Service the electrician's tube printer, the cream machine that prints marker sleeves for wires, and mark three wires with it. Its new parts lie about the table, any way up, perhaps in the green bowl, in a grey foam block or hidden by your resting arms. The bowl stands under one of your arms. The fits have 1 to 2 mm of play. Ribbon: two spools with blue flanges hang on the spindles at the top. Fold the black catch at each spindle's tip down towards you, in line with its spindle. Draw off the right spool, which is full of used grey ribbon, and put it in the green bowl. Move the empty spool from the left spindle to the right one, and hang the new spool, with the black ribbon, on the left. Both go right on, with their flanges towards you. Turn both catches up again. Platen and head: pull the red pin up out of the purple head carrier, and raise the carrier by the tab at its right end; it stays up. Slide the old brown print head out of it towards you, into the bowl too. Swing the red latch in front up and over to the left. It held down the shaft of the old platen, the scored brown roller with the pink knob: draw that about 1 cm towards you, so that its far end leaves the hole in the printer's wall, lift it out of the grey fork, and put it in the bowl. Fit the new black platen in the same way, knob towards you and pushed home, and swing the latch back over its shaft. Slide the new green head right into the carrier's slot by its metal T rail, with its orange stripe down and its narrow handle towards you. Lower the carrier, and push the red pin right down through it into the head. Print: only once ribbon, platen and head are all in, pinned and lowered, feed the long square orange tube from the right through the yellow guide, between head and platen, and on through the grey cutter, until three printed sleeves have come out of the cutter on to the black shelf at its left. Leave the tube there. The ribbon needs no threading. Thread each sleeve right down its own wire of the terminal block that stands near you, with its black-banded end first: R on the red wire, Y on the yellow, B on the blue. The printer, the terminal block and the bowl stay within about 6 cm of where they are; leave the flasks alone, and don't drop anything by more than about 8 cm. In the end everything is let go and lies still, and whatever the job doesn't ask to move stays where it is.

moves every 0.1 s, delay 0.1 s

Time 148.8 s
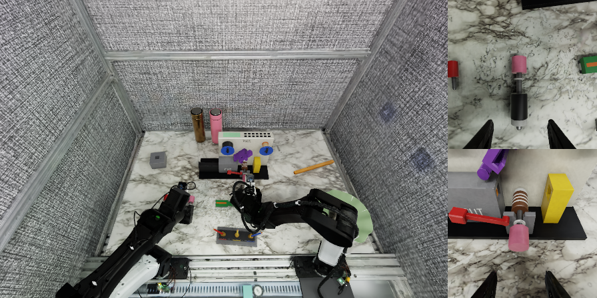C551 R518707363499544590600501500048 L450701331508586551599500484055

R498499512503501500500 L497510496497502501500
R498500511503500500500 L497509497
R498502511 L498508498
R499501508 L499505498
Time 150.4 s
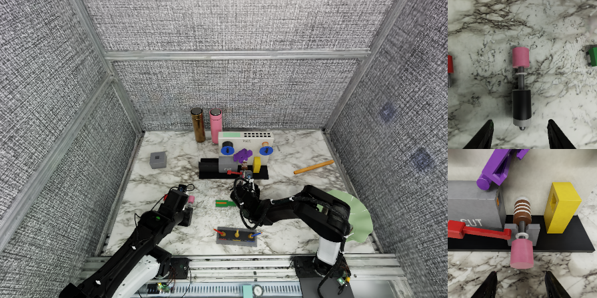C551 R517707368499541591600502500048 L448705330508587549598501482055

hold
hold
hold
hold
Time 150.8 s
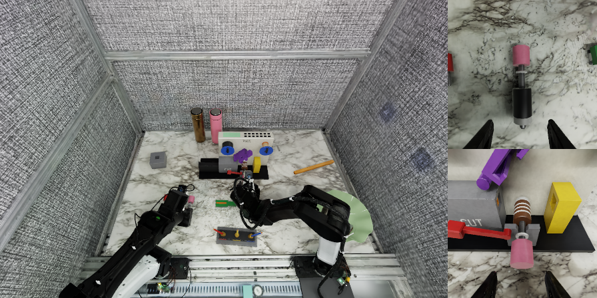C551 R517707368499541591600502500048 L448705330508587548598501482055

hold
R499503507
R499505512
R498505513500499501500
R498504512
R497502510
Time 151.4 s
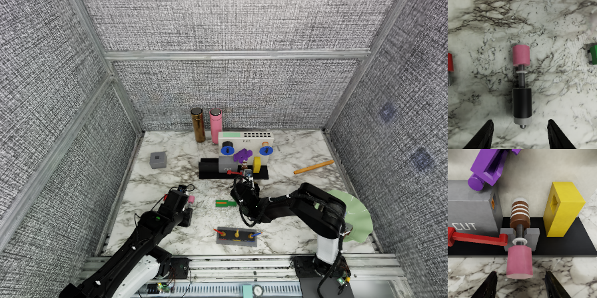C551 R518709372501541591600501499048 L448705330508587548598501482055

R496502510
R497502509
R497502505
R498502505500499500500
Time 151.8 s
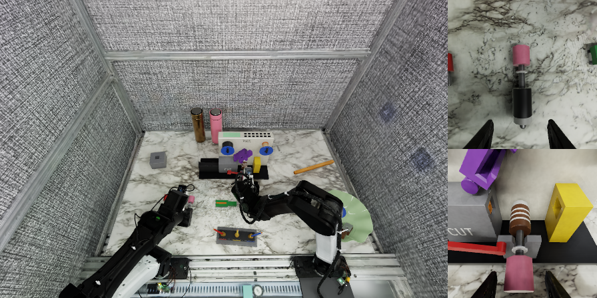C551 R518710375500541591600501499048 L448705330508587548598501482055

R498502506
R498503506
R499502504
R498501501
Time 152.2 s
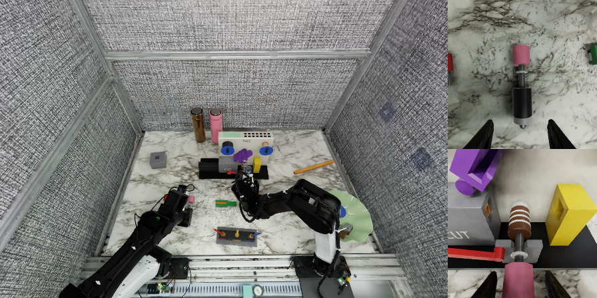C551 R518711377501541591600501499048 L448705330508587548598501482055

R497499500
R498499500
R498499500
hold
hold
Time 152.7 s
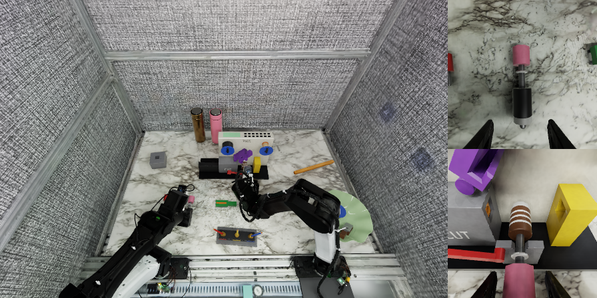C551 R517711377500541591600501500048 L448705330508587548598501482055

hold
hold
hold
R500500500500501500460
R500500500500501500460
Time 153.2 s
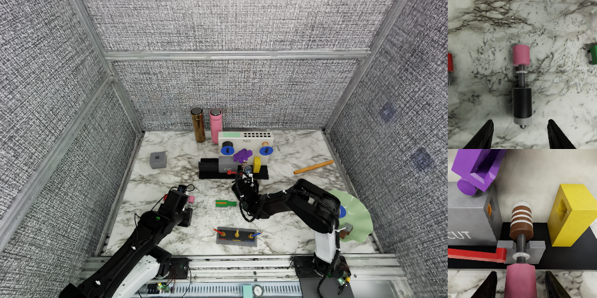C551 R517711377499541591600501500038 L448705330508587548598501482055

R500500500500501500471
R500500500500501500474
R500500500500501500474
R500500500500501500474
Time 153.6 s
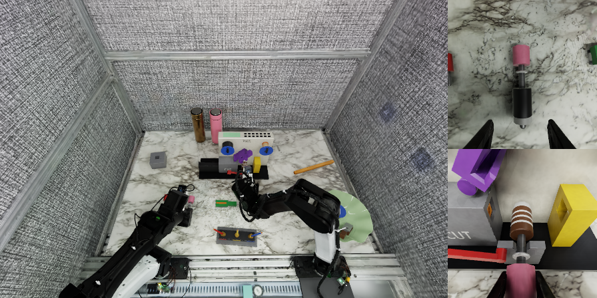C551 R517711377499541591600501500026 L448705330508587548598501482055

R501500496
R501500493
R503500494
R503500491
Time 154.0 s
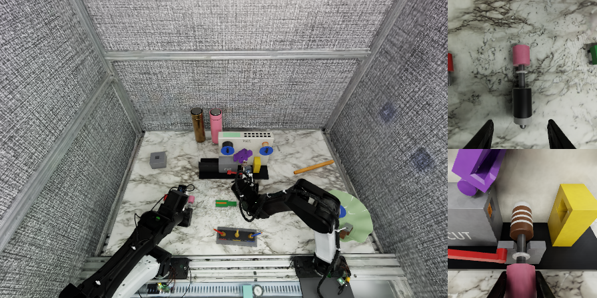C551 R517711377500541591600502500026 L448705330508587548598501482055

R502500489
R503500489
R503500491
R503500491
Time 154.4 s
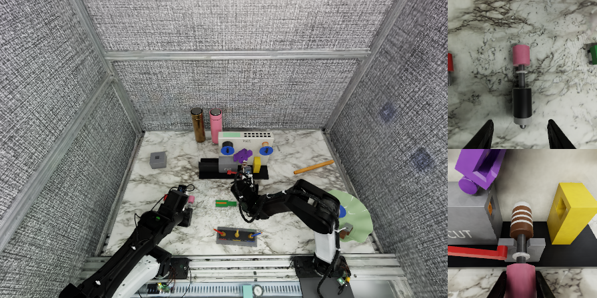C551 R517711376500541591600502499026 L448705330508587548598501482055

R503500492
R503500492
R503500492
R503499493
R503499497
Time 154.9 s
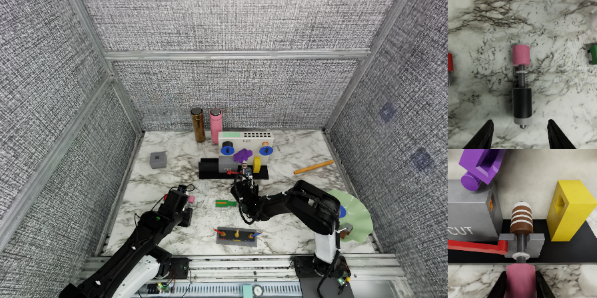C551 R517711374500541591600502499026 L448705330508587548598501482055

R503499500
hold
hold
R502494500499500499490
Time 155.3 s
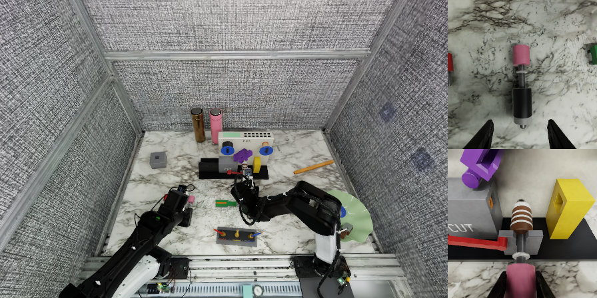C551 R517711374500541591600502499026 L448705330508587548598501482055

R502489499499500498490
R502483499
R502477500
R503471501
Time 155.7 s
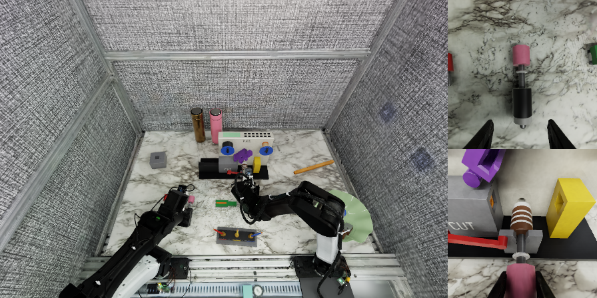C551 R517710373499544590600501501026 L448705330508587548598501482055

R503467501502502498490
R502465502503503499490
R498466503504502500490
R496475503504501501490
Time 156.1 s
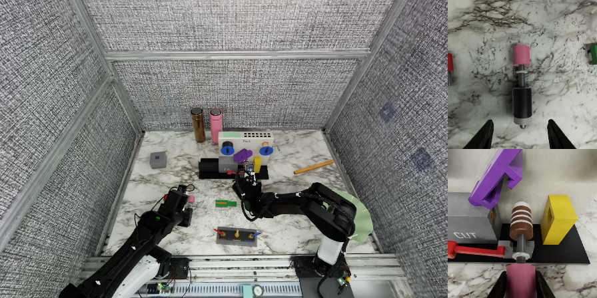C551 R519703373500544590600500500027 L448705330508587548598501482055

R495482504504501501490
R495486505503501502490
R495487505504501502490
R494486506504501503490
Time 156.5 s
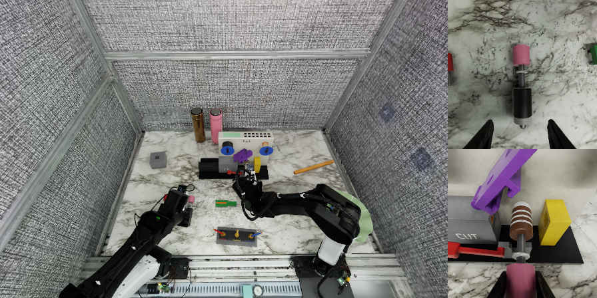C551 R519701372501545589600498500026 L448705330508587548598501482055

R493485506505501503490
R493486506504501503490
R495489504503500503490
R497494503
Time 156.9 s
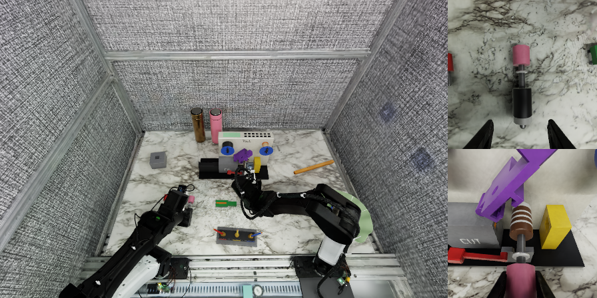C551 R518698373501543590600500499027 L448705330508587548598501482055

R499497501
hold
hold
hold
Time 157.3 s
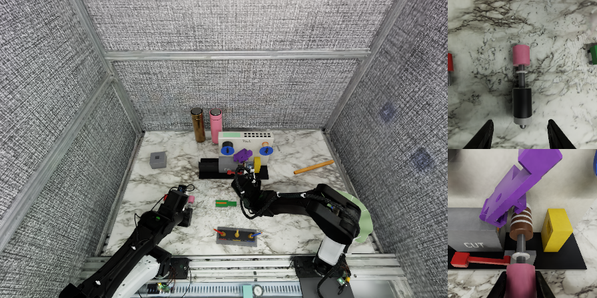C551 R517697374500542591600501499027 L448705330508587548598501482055

hold
hold
R502501491500501499490
R504500482499502499490
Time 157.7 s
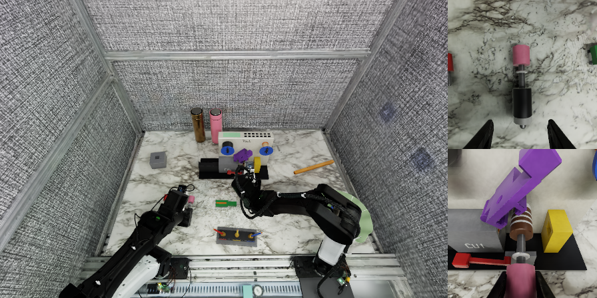C551 R517697374500541591600502499027 L448705330508587548598501482055

R504501483
R507504480498502498490
R509508481498502497490
R508509479498502497490
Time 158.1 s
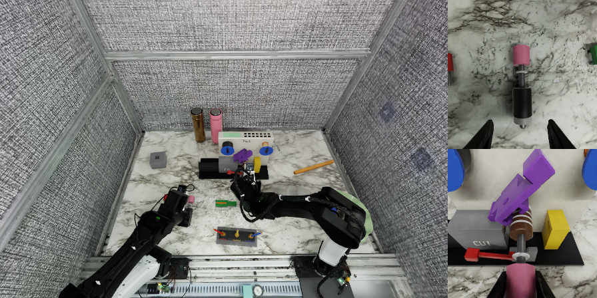C551 R516694370499540592600503499027 L448705330508587548598501482055

R507509484498502497490
R507508487498502498490
R506507488498502498490
R506507487498501498490
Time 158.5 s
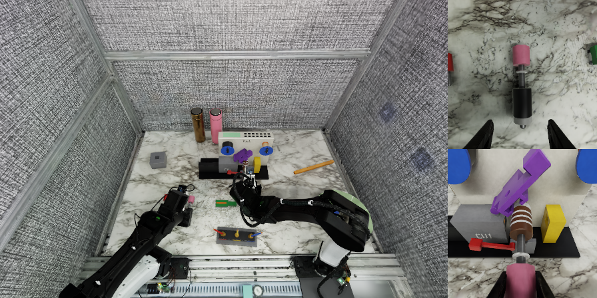C551 R516694366500540592600503499027 L448705330508587548598501482055

R505507487498501498490
R504506487
R504506488
R504506491
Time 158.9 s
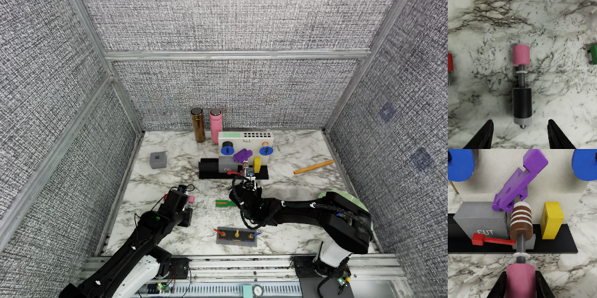C551 R516693363500540592600503499027 L448705330508587548598501482055

R504507493
R504507495
R504507496
R504507496
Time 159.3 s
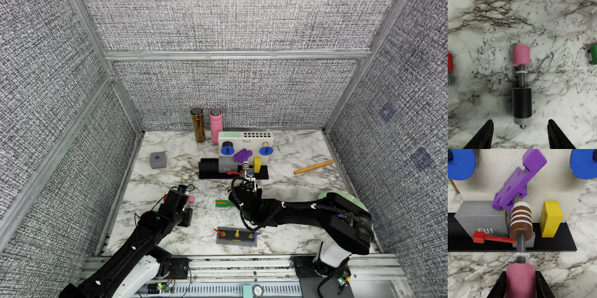C551 R516693362500540592600503499027 L448705330508587548598501482055

R504507496
R505506496
R505506497
R504504499
R502502500
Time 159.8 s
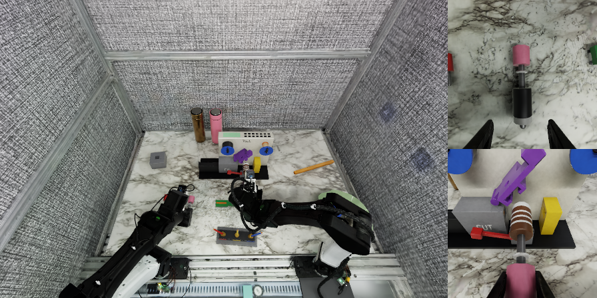C551 R517694361500541591600502499027 L448705330508587548598501482055

hold
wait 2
R514494500498503501490 L502504505501499499500
R528488500496506502490 L503509509502499499500
R538482499495509503490 L504512512503499498500
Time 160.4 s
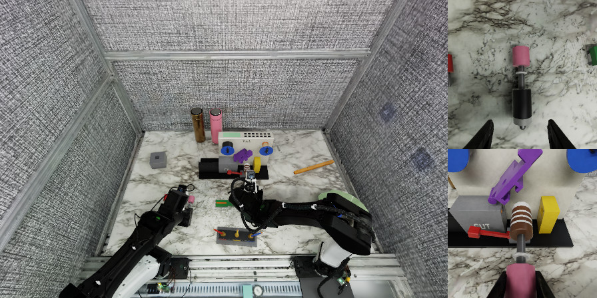C551 R519694360502542591600501497027 L449705330508587549598500482055

R529487500495507502490 L503509509503499499500
R530494496494506501490 L504509510503499499500
R533498493492506500490 L504510510503499499500
R541494492492508502490 L503514510503498499500
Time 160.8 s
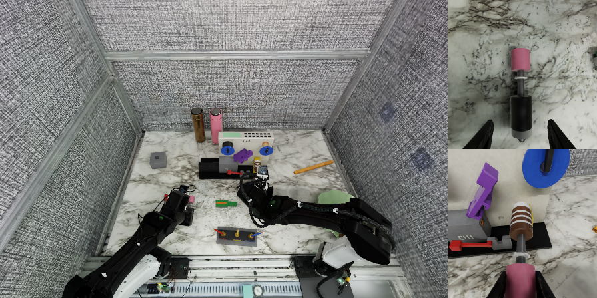C551 R529687360509544590599504488027 L449709332508586550599500483055

R530496494493506502490 L502510507
R529500491492506501490 L501511505501499500500
R532504489491506501490 L501512504500499501500
R540501487490507502490 L499518502
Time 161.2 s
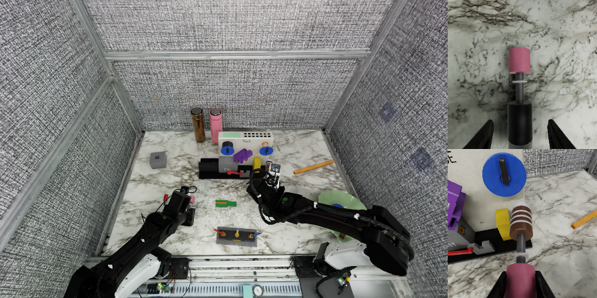C551 R540683359515547587598506479027 L450714333508586550599500484055

R530500490493505502490 L499514501
R529502488492505501490 L499507502
R531506485491505501490 L501499505
R539506483490507501490 L500498504
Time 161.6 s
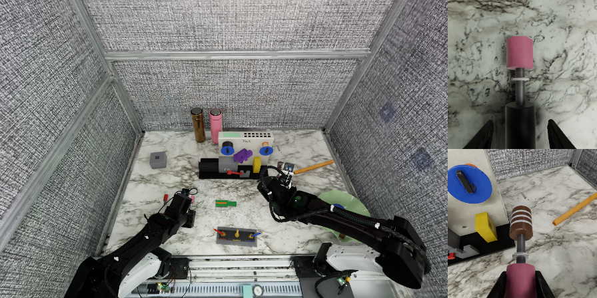C551 R551681356521551584595508471027 L449718333508587548599500484055

R529505486492505501490 L500500502
R528505485492505501490 L499500501
R530508483491505501490
R539507480490507502490
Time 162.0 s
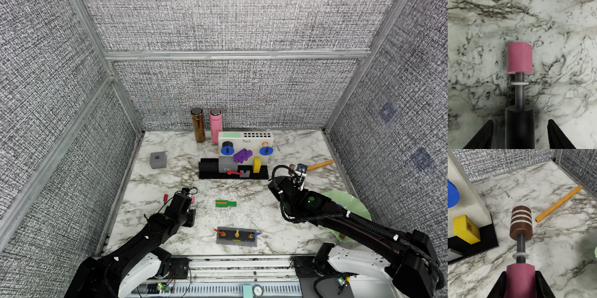C551 R562679352526554580593509464027 L449718334508587549599500484055

R527506485492504502490
R526507484491504502490 L500502501
R528510482490504502490 L501504501
R536510478489506502490 L501505502
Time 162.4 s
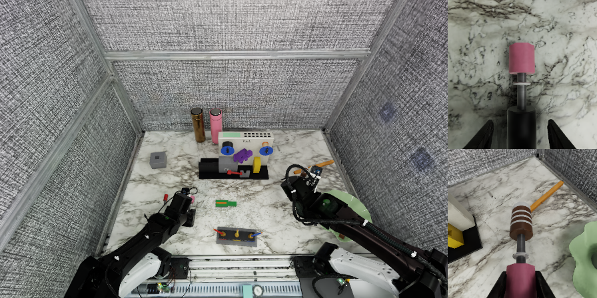C551 R573678348531558576589511455027 L449718334507587549599501485055

R525509482491504501490 L501503502
R523510481490503501490 L500504501
R525512480489503501490 L500505499
R533512476489505502490 L500507498499500500500
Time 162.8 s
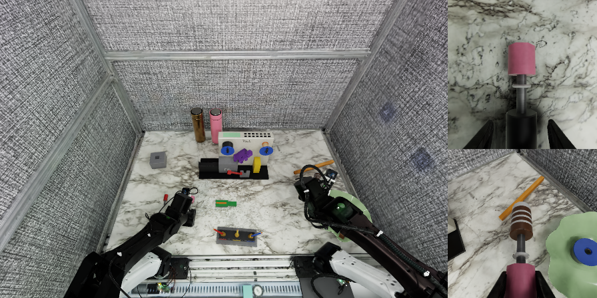C551 R583678343536562570584511447027 L449720334507587549599501485055

R522510482491502501490 L500505498
R520512481490501501490 L500502500
R521514480489502502490
R527515478489504503490
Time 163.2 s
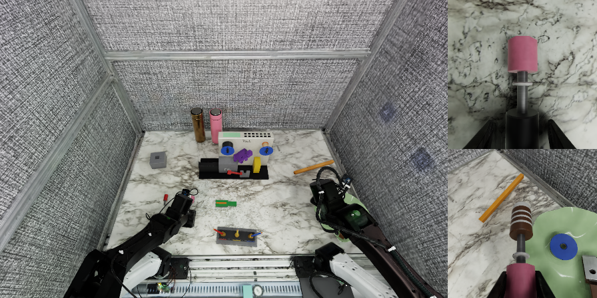C551 R594679337541565564578510439027 L449721334506587548599501485055

R527515475489504504490
R525516475489503504490
R515515481490500504490
R513518481489500505490
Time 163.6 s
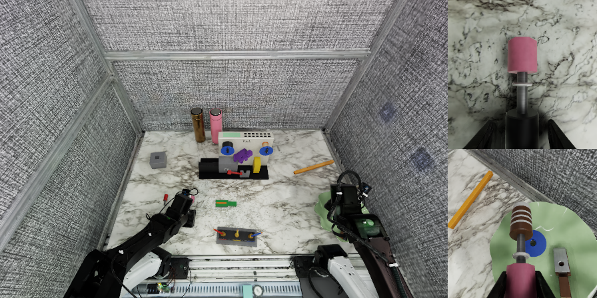C551 R606681327549569553568508427027 L449721334506587548599501485055

R513520480490501506490
R511518483492502506490
R507525485492502506490
R504531488493501507490
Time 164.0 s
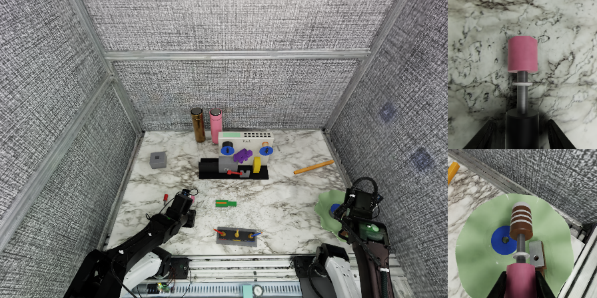C551 R614686319552575541559503420027 L449721334506587548599501485055

R502526492495501506490
R501522499499499504490
R498518507502497502490
R497524507502497503490
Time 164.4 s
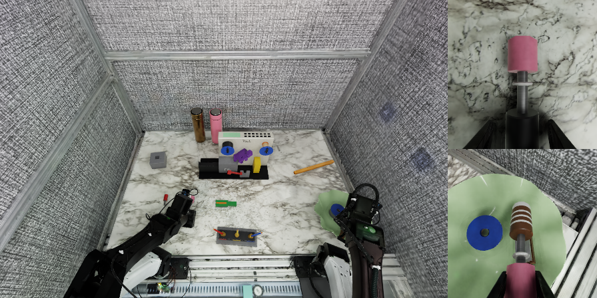C551 R615695314551579533555499416027 L449721334506587548599501485055

R497527506501497503490
R497517508502497503490
R498507509503497502490
R498499510504497502517
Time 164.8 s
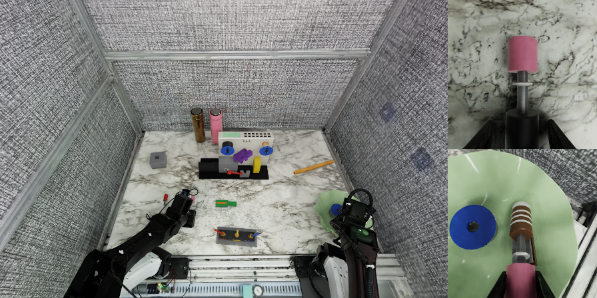C551 R615703313550580531555498416027 L449721334506587548599501485055

R498500509503497502517
R497500508503497502515
R496502506501497503500
R496503504500497503500
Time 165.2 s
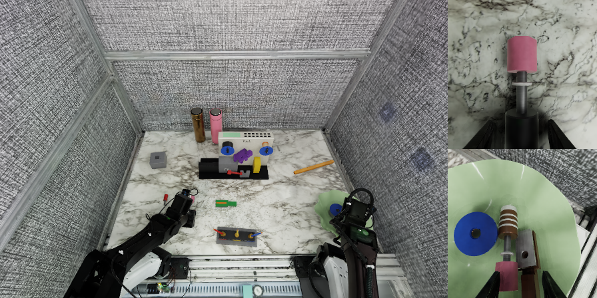C551 R615702315551579534555500417042 L449721334506587548599501485055

R497503502500498502500
R498503501
R499502500
hold
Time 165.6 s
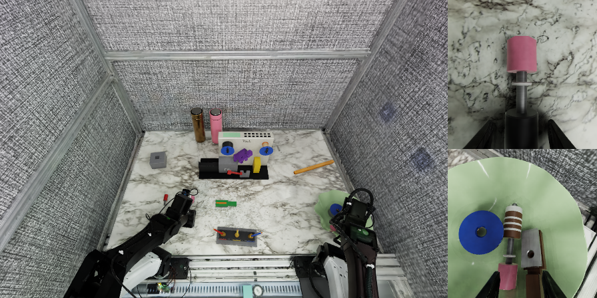C551 R615703316549580535557502418042 L449721334507587548599501485055

hold
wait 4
R497486497
R495475496
R494467494
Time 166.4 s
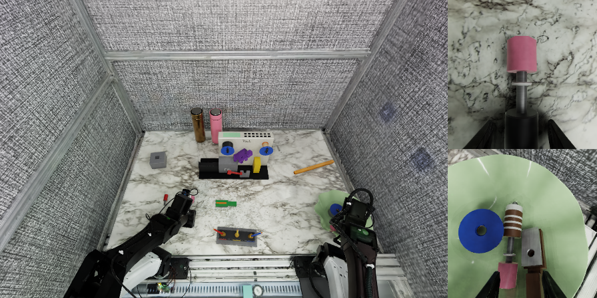C551 R614703316548580535557502418042 L449721334507587548599501485055

R496473495
R497480492
R497483490497502500500
R497480492
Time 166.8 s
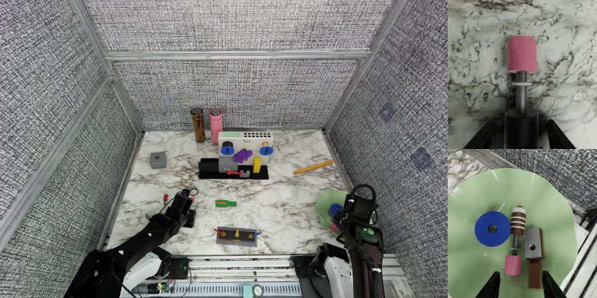C551 R612695315547580537558503419042 L449721334507587548599501485055

R498480493
R498484493
R499486493
R500486494
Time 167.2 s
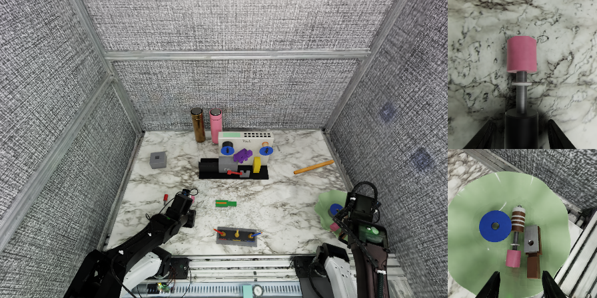C551 R611690314547581536559502419042 L449721334507587548599501485055

R500485495
R500485495
R500488495
R501491495
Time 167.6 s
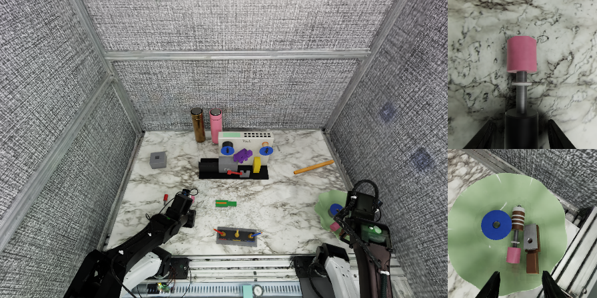C551 R611688314547581536559502419042 L449721334507587548599501485055

R501494496
R502493497
R502493497
R502494498
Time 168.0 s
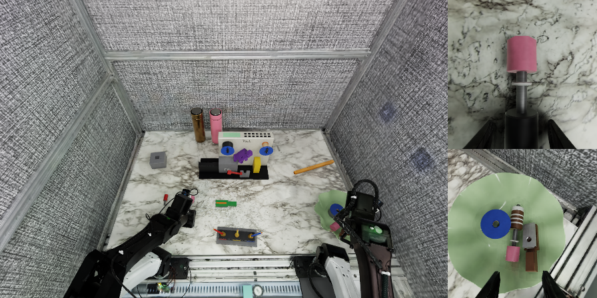C551 R611687313547581535558502419042 L449721334507587548599501485055

R501496498
hold
hold
hold
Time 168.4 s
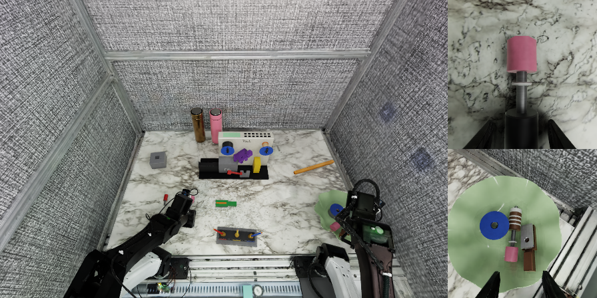C551 R611686313548580535557501418042 L449721334507587548599501485055

hold
hold
L500500500500500500460
L500500500500500500460
L500500500500500500463
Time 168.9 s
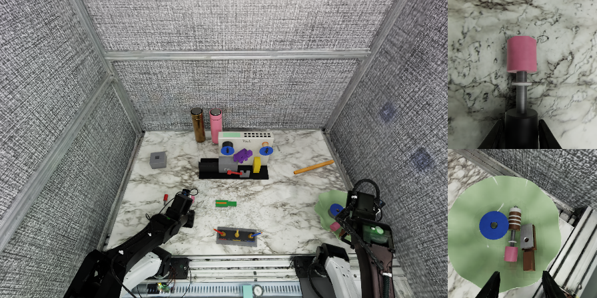C551 R611686313548580534557501418042 L449721334507587548599501485033

L500500500500500500471
L500500500500500500471
L500500500500500500471
L498492496498500501490
L497484492497500502490
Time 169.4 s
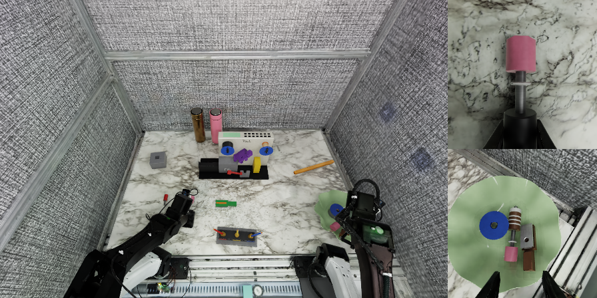C551 R611686313548580534557501418042 L449721333507587548599501485030

L499472497499500501490
L502463506502500499490
L503470509503500499490
L502482506
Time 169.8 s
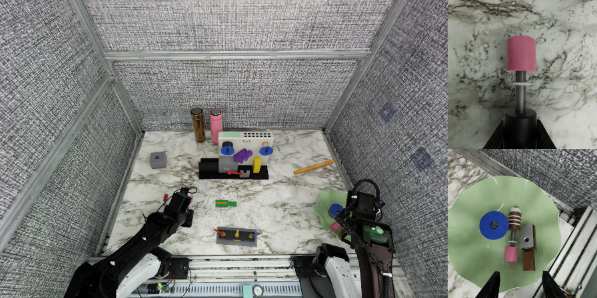C551 R611686313548580535557501418042 L449714333506588548599501485030

L501492502
L501493502
L503492505
L503491506
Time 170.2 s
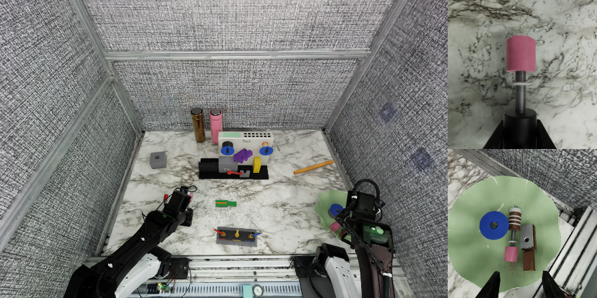C551 R611686313548580535557501418042 L448713332506588547599501485030

L503493506
L501496503
L501499502
hold
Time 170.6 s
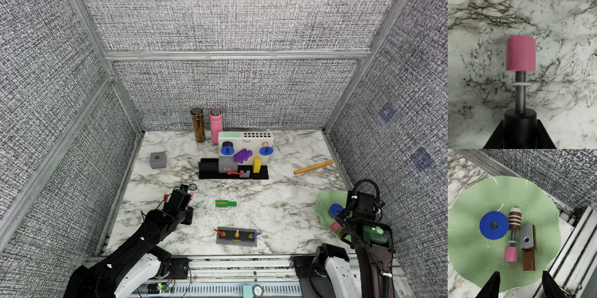C551 R611686313548580535557501418042 L449711333506587548599501485030

hold
R487497506501492503500 L503492504503507501490
R473494512501484505500 L507484508506514502490
R462491516500478506511 L510478510508521502490
R459492515499477507511 L512475511508524502490
R460494513497479508506 L512477509508526503490
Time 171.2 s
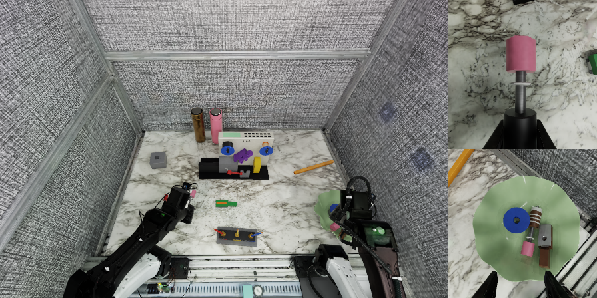C551 R603682318538580546573505431049 L451707336511585552596504473030

R461494513496480508500 L514478508507528503490
R473498508496487506500 L511485504505521502490
R472497509497486506500 L511484504505521502490
R469495511497484506500 L512484504506523502490
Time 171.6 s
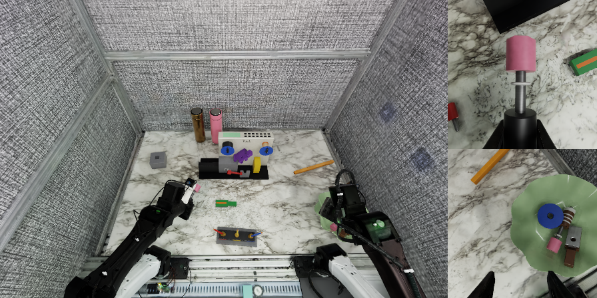C551 R591679323523582553586509449052 L453700339520581555588509454030

R474495510498486505500 L510487503504519501490
R471494513498484505500 L512485504505520502490
R467493515498480505500 L514485503505523502490
R472493513499483505500 L511487502504518501490
